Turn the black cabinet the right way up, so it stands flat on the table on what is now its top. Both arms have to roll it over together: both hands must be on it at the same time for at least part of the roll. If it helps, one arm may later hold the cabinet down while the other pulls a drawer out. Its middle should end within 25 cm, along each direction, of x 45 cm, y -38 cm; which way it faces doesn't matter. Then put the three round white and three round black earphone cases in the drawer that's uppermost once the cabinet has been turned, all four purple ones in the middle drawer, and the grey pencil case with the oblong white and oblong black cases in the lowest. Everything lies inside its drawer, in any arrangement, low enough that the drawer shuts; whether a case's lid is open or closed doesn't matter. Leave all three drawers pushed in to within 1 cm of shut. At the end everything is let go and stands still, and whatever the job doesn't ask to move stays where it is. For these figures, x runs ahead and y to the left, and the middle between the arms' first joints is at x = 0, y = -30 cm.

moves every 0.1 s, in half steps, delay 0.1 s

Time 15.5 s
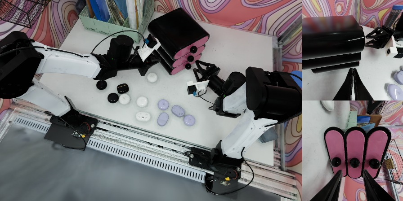C567 R546651360441509580495400508045 L508641359584540538541499409000

R486500544501510502500
R492498544501508502500 L500504500
R495500541501508502500
R494504531
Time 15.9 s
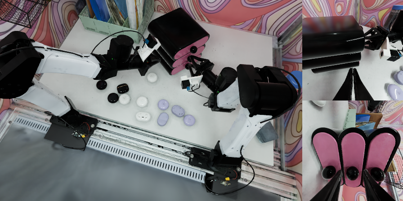C567 R541650367444507582496400506045 L508641359584540538541499409000

R494508523
R499508519496502499477
R500508515496502499477
R503508510496502499487
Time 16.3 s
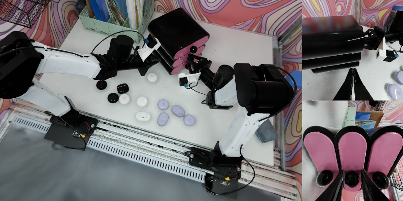C567 R540651368444508582497400507033 L508641359584540538541499409000

R503502510500500500492
R503502510500500500492
R503500510500500500492
R507502502
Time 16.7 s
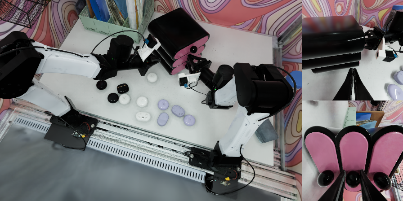C567 R540651368444508582497400507030 L508641359584540538541499409000

R511500495
R513500488
R514502483
R514502483
R515502481
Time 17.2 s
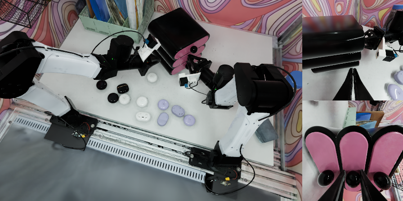C567 R540651368444508582497400507030 L508642359584540538541499409000

R519502478
R517502478
R514502483
R511502488
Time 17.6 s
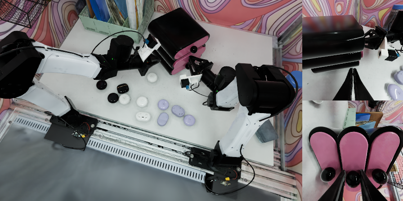C567 R541651366443507582497400507030 L508642359584540538541499409000

R510502491
R509502489
R510502491
R508502491
R505502496
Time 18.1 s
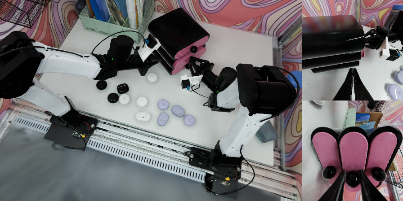C567 R542651365443507582497400507030 L508642359584540538541499409000

hold
hold
hold
R500502500498502499535 L502498506
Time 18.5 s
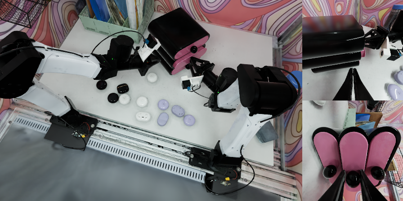C567 R542651365443507582497400507030 L508642359584540538541499409000

R500502500498502499535 L505496511
R493498519502500501522 L508494514
R486488537509500502500 L507494517
R484486538509498502500 L502496514
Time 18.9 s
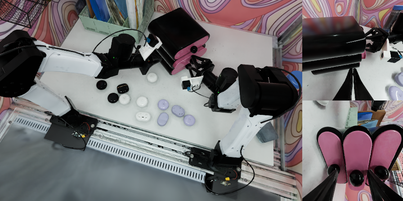C567 R543652365445510583497401510064 L510641360584540538541499409000

R486494529507498502500 L500496515
R484504515 L501496516
R484508511501498502474 L503496518
R486504508501496504474 L505496517
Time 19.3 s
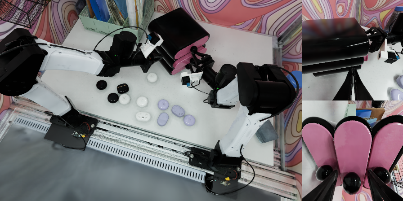C567 R543651369445508583496400507058 L510640362583540539542499409000

R485500513503498503485 L508496514
R482500516503496503488 L510498514
R480500518503496503488 L512498513
R484500515501498504488 L507500508
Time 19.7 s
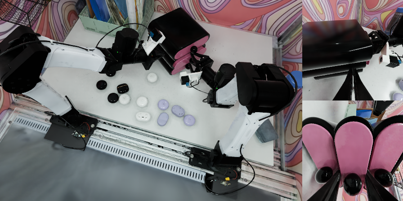C567 R542651370445508583496400507050 L512639364583540539543499409000

R487500512 L507500508
R486500510 L507500508
R486500510 L509500508
R486500510 L506500507
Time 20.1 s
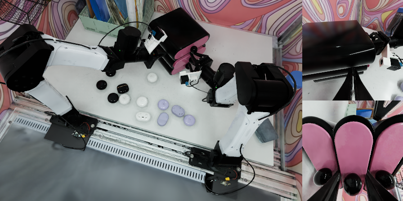C567 R542651370445508583496400507050 L514639366583540539543499409000

R486500510 L504500505
R488500508 L503498503
R490500503 L501496504
R494500500 L501496502
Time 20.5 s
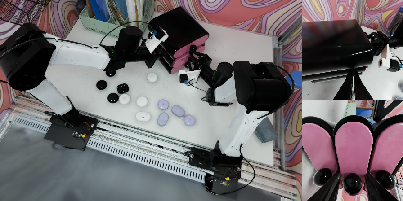C567 R541651372446507584497400507050 L515639366583541538543499409000

R495500497 L501496502
R495500497
R495500497
R495500497
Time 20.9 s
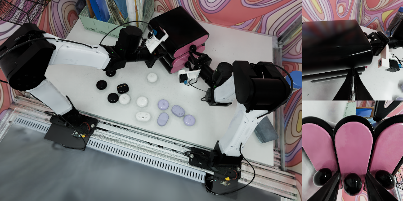C567 R541651372446507584497400506050 L515639366583541538542499409000

R495500497
R495500497
R495500497
R497500497
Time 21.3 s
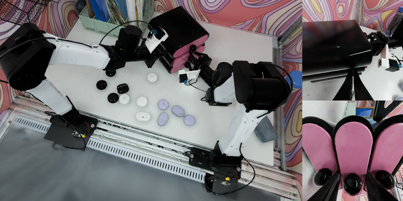C567 R541651372446507584497400506050 L515639366583541538542499409000

R497500497
R497500497
R500492500492496515490 L515476510
R505482503481496528490 L529454521
R508476506474496541490 L544438529
R507472504470494546490 L549436532
R502474499468492547490 L548442530
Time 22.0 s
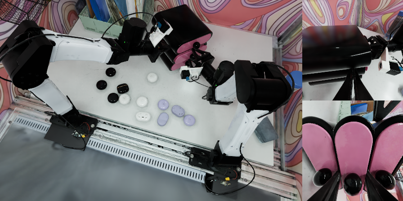C567 R544649375448505586513402513050 L520632371583540538542499409000

R497474497466490549490 L550450527
R491476490467486551490 L546468522
R488476489466486554490 L542482521495500506500
R487480485464484554490 L537498518492500507500
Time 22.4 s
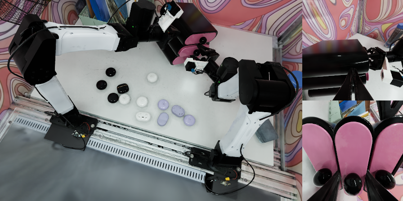C567 R547646377450504586532408523050 L528621377585536539542501409000

R485484484464482554490 L536506515492500509500
R483486484464480554490 L533516513490500509500
R480488483463478552490 L532520511490500509500
R478492483465476550490 L528526511490500509500
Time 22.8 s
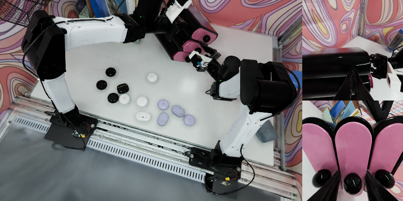C567 R547644378449503586555424535050 L534616382585535539542501409000

R476494482466474547490 L526532509490500509500
R474498481465472546490 L521540506490500509500
R472500483469472544490 L519542509492500509500
R473500485473472537490 L496518485492500509500
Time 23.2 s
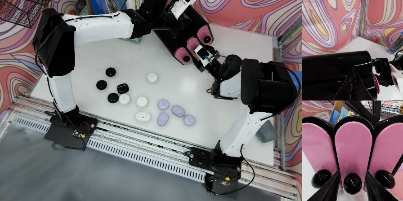C567 R546645377443503582571452552050 L538617386585536539542501409000

R475498484480472531490 L474492462492500507500
R478498483482474524490 L457468444493498506500
R485494484492480515490 L460464449
R487494485493482512490 L450452450498492501500
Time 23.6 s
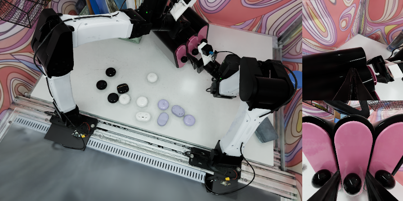C567 R543647376436503577574475563050 L535615383584539538541500409000

R488492487495482512490 L442462450498486501500
R488492489494480514490 L427476448495480504500
R488492489494478514490 L418476453497474503500
R488494487494478514490 L412472461498472501500
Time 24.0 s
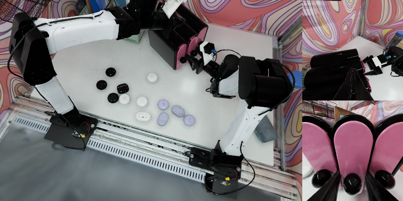C567 R542649376432504573573492568050 L526607376582537544547501412000

R488494487495478512490 L406480469496470501500
R487486485495478512490 L401488475497468503514
R489480484495478512490 L400494477495468504507
R490478486486478517490 L398500478495468504500
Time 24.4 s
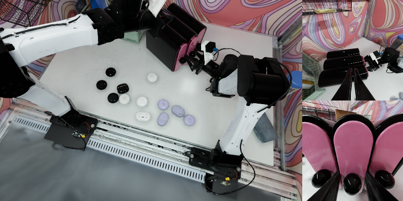C567 R540650375427503568568503573050 L513600372576535555558502418010

R495480489489482514490 L427508484495476504500
R497480490486484515490 L427510484495476504507
R499480490484484515490 L419510486495474504507
R499478490478482519490 L403510480495470504505
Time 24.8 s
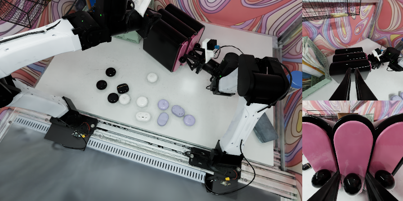C567 R539648375423502564564513576050 L504597370571534561564502424009

R499480490483484513490 L423506485495476504500
R497480488481484514490 L419504488497474503509
R497480488480482516490 L414512492495472504509
R497478488474482518490 L399514488493470504505
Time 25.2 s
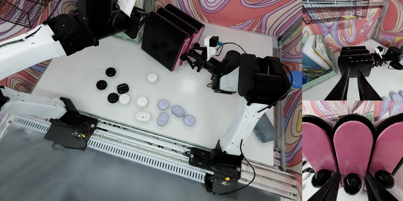C567 R539647375421501561559525577050 L494594368566532568572502430018

R499482488481484514490 L420514490495476504500
R499482488479484514490 L419512488495474504509
R500484487477484515490 L417518487493474506509
R500482487473484516490 L402522485492470507505
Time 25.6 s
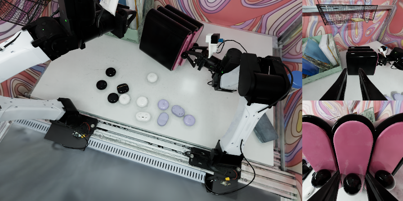C567 R538645375418501557553539576050 L483590366559530575578502438027

R500484487481486512490 L422520489493476504500
R501486489481486512490 L419518488493474504509
R501486489477486513490 L418522489493474506509
R501486489473486516490 L404520486492470507500
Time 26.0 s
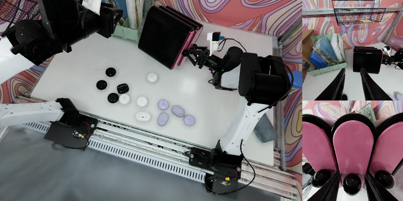C567 R538645376416501554547552572050 L471587364551529581584502446035

R503488489482488509490 L423520487493476506500
R504488491480488510490 L423520487493476504509
R506490492479488512490 L419516486493474504509
R504492491475488514490 L404510484495470504500
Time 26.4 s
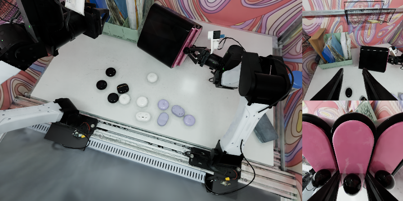C567 R538644376415501552541564565050 L460586362542529586589502455044

R503492489482490509490 L425508484495476504500
R504494491482490509490 L425502484496476501508
R504494493481492512490 L418498484496476501508
R505496494477492513490 L405500482496472501505
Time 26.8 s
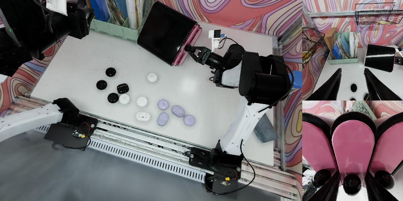C567 R538644376414501551534577555050 L447583360531528591595502467054

R506496492486492508490 L430502481496480501500
R507496494484492509490 L437500477496484501509
R507498494482492509490 L433502478496484501509
R507500496479492512490 L414500477496478501505
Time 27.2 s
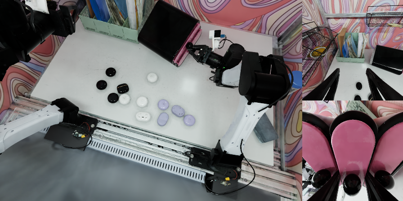C567 R539644377414501552528584546050 L436581359521527594598501478061

R505500494488492508490 L441500478498486501500
R505502494486492508490 L452500477496492501509
R504504493486490508490 L458504479494496502509
R504506493486490508490 L446502478496490501505
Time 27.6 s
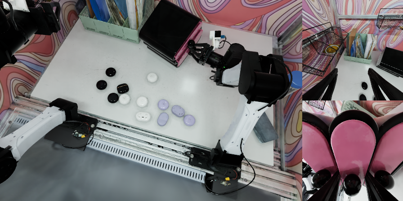C567 R539645378415501552522591534050 L424578357508526596600500492069

R504506493489490505490 L464500477498496501500
R501504489495490504490 L490504480498508501500
R502512491486490508490 L508508485496512499500
R502518493479490512490 L516510489496512499500
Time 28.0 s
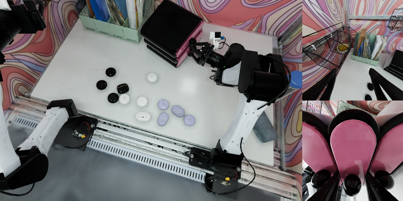C567 R540646379415500552515596524050 L414576355498526597600500502072

R505514494484490509490 L520512490496512499500
R505512496488492508490 L515514494496508499500
R505512494487494506490 L510514493496506499500
R504516493485494506490 L508512493
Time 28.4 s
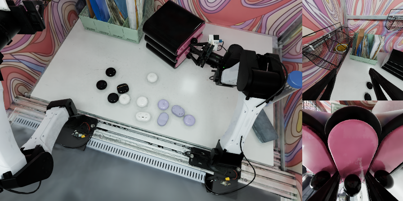C567 R541648380414500551506599511050 L415576355502526597600500498072

R502518491487492506490 L505512494
R502520491487492506490 L503508495
R502522491485492506490 L501506498
R499520488492492502490 L500506500
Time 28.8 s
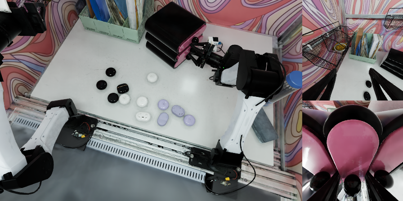C567 R541650381414499551500600501050 L416577354503527596600500497072

R499516488496492499490 L499506502
R499516488496494499490 L499506502
R499516488496494499490 L499506502
R499516488496494499490 L499504502
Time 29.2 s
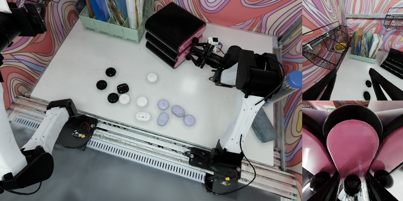C567 R541650381414499551499600500050 L416577354503527596600500496072

R499514488496494499490
R499514490496494499490
R499514490496494499490
R499514490496494499490
R499514490496494499490
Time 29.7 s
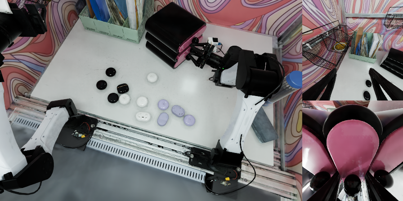C567 R542650381414499551499600500050 L416578354504528596600500496072

R497512490496494499490
R498512492496494499490
R496510493
R496510493
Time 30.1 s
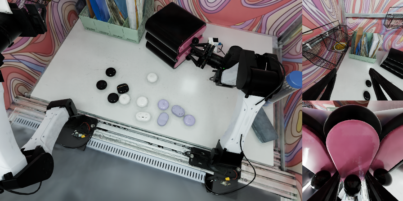C567 R542650381413499549499600500050 L416578354504528596600500496072

R496510495
R497508497
R498506499
R498504501
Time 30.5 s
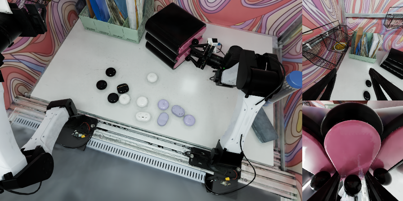C567 R541651380412500547500600500050 L416578354504528596600500496072

hold
R499504502
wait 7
R522502481498514501507
R543500460498522499500
R558496450499528498500
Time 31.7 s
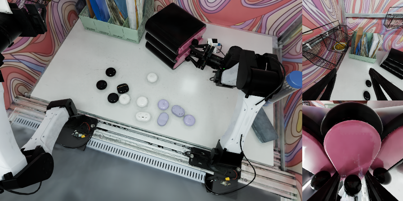C567 R542651378413500548500600500050 L416578354504528596600500496072

R573496452499534496500
R579498458499540496500
R579498464499542496500
R587498469499538498500
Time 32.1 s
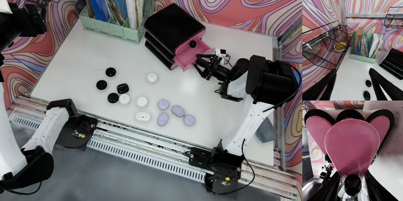C567 R549652366418502557501600498050 L416578354504528596600500496072

R592498471499534498500
R592498473499530498500
R586496479499528498500
R580494489501526498500
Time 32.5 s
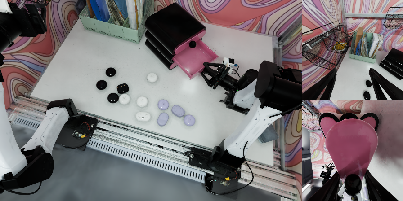C567 R556653356421502561501600498051 L416578354504528596600500496072

R570492503501526498500
R564490511501524498500
R556488519501524498500
R550486523501526498500
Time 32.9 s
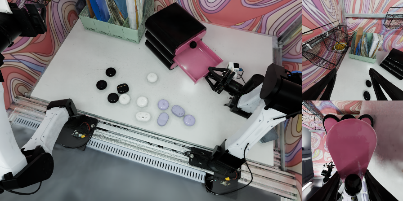C567 R560653352421502561501600497051 L416578354504527596600500496072

R548486523501526498500
R548484523501524498500
R548484523501524498520
R548484523501524498520
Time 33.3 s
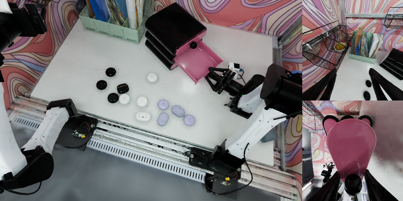C567 R561654352421503562499600495054 L416578354504527596600500496072

R543478525508522493512
R533472526516518489500
R523474522516514489500
R516478518516510489500
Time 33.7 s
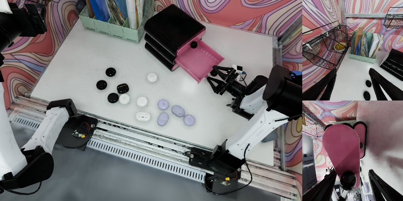C567 R565655353427504568496599490070 L416578354504527596600500496072

R522476489516504489500
R531476462514500492500
R509472437512496492500
R471478423507490496500
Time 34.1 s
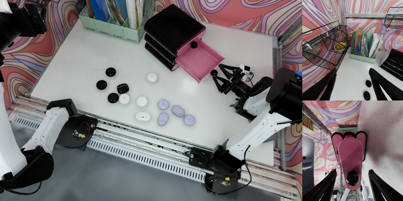C567 R573652351434504575499600494070 L416578354504528596600500496072

R446470435505488490500
R446460451505488482500
R459456474505494467500
R468470484499502461500
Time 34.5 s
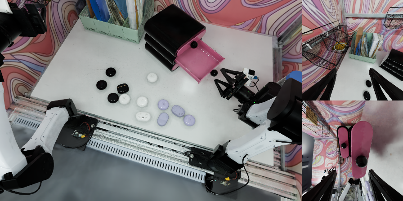C567 R568644344433505574505600498070 L416578354504528596600500496072

R474494491490506459500
R481506493486510460500
R484504494486510458500
R486498496489510455500
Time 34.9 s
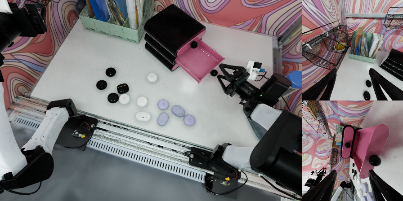C567 R566637343441518578527596498070 L416578354504528596600500496072

R489500497492504467500
R491508498494500479500
R493516498493498492500
R489510499496494495500
